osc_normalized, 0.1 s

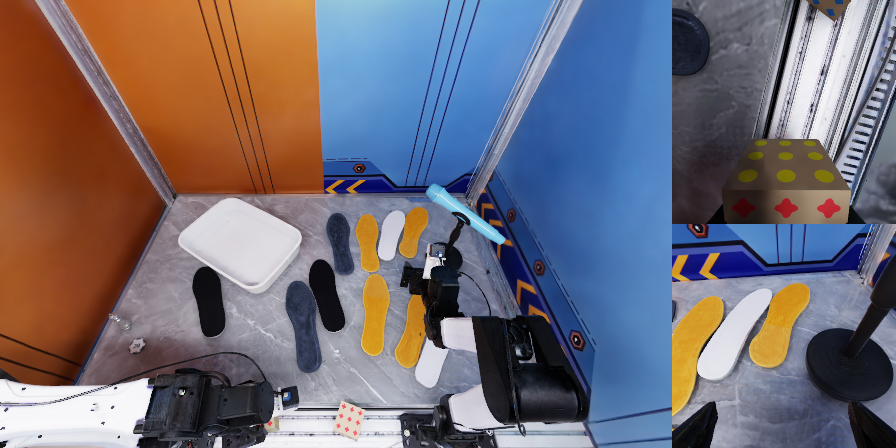R 381 -313 81, 91 -8 -41, -9 -100 -1, 92. L 22 96 76, 6 -27 -96, -97 -25 1, 54. Camera -61 -64 788, 65 0 -76, 0 -100 -1

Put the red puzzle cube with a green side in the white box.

[0.000, 0.000, 0.000, 0.000, 0.000, 0.000, -1.00, 0.087, 0.024, 0.058, -0.006, -0.002, 0.040, 0.70]
